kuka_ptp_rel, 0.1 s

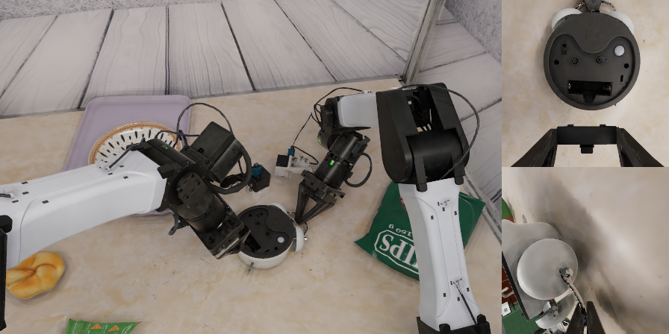R joints 4 138 98 -81 -39 -41, 327 -174 21, -44 61 -66, 34 -56 -75, 5. L joints -49 106 79 -45 6 13, 262 -20 102, 14 -31 -94, -89 -46 2, 55. Camera -123 0 718, 65 -10 -75, -16 -99 0

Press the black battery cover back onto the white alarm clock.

R: GRIP(0.8)
L: PTP_REL {A1 -0.12, A2 0.66, A3 0.36, A4 0.27, A5 -0.14, A6 -0.11}
L: GRIP(51.5)
